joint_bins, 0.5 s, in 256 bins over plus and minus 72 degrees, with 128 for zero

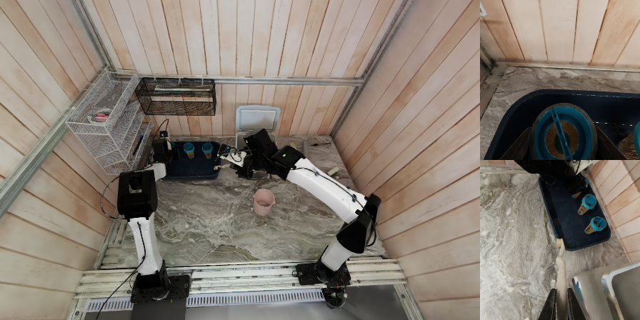R joints 42 97 98 -43 -7 -31, 344 22 276, 45 58 -68, 89 -35 29, 9. L joints 3 129 85 17 1 -2, 620 331 83, 89 3 -46, 4 -100 1, 56. Camera -92 52 865, 61 -8 -79, -9 -100 3

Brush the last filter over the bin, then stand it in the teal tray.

128 128 128 128 128 128 0 128 128 128 128 129 128 215
